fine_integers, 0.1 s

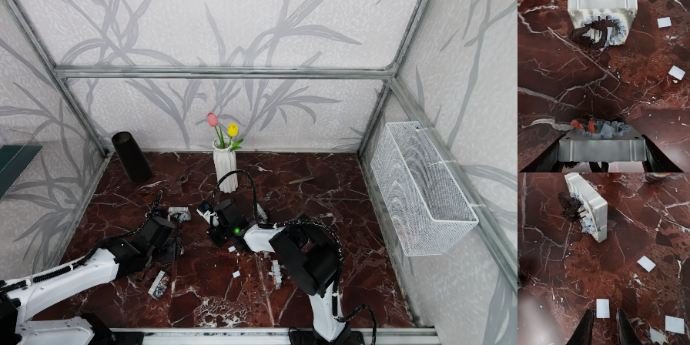R 342 45 42, 44 60 -67, 81 -59 0, 24. L 266 172 63, 53 -4 -85, -2 -100 3, 67. Camera -102 -110 867, 64 -1 -76, 0 -100 1
34246,4494,4236,-22923,-11713,-10244,2363,26634,17163,6339,29850,-114,8537,6709

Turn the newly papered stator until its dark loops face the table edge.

34249,4498,4062,-22964,-11670,-10205,2468,26470,17853,5629,30146,-128,8755,2660
